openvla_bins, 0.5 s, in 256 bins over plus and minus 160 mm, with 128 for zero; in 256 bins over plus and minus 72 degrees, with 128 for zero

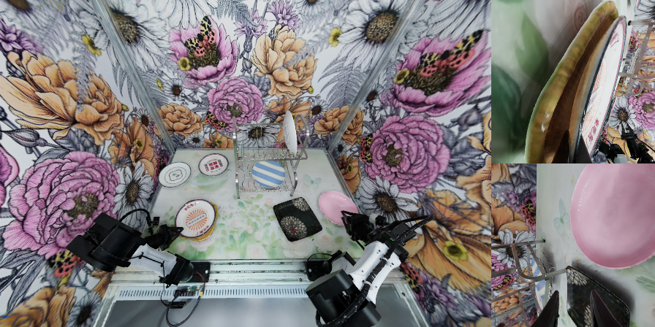R 438 232 671, -8 -24 97, 20 94 26, 31. L -312 320 724, 64 -8 77, 37 -84 -40, 6. Camera 796, 0 -65 -76

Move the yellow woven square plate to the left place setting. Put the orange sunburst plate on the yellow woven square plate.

152 132 120 120 134 146 84 128 128 128 128 128 128 0
